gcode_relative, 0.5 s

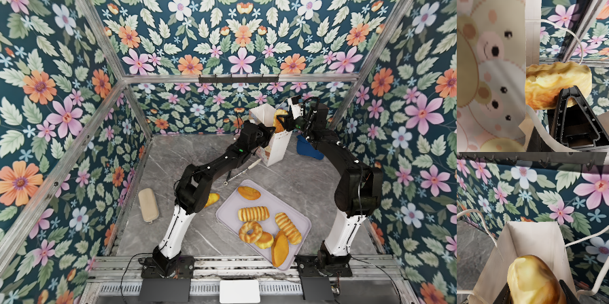R 572 -189 310, 80 55 -25, 56 -83 -4, 40. L 516 -145 279, 65 -75 -7, 4 -6 100, 0. Camera -115 62 881, 63 0 -77, -1 -100 -1

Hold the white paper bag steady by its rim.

T1 G91 G1 X-0.1 Y0.1 Z-15.5 A0.2 B0.1 C0.0 S36.8
T2 G91 G1 X0.3 Y0.3 Z0.7 A-0.5 B0.0 C0.0 S0.6
